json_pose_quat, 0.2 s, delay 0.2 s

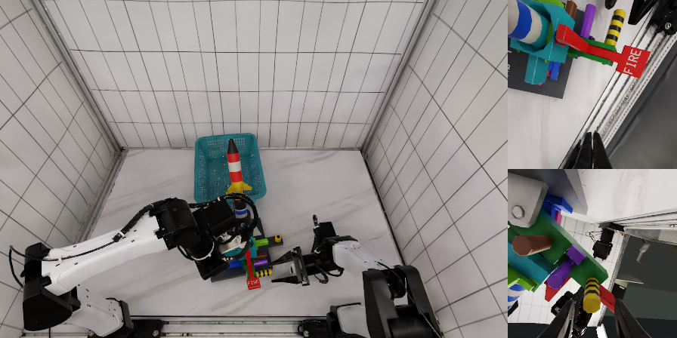R 136 -121 123, -13 97 -23, -95 -19 -25, 38. L 118 29 201, -7 -24 -97, -86 -48 18, 0. Camera -123 -60 886, 65 0 -76, 0 -100 0
{"right": {"position": [0.136, -0.121, 0.123], "rotation": [0.466, -0.651, 0.435, 0.413], "gripper": 0.038}, "left": {"position": [0.118, 0.029, 0.201], "rotation": [0.123, 0.860, -0.494, 0.028], "gripper": 0.000}}

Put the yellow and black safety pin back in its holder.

{"right": {"position": [0.137, -0.109, 0.122], "rotation": [0.472, -0.646, 0.433, 0.415], "gripper": 0.039}}
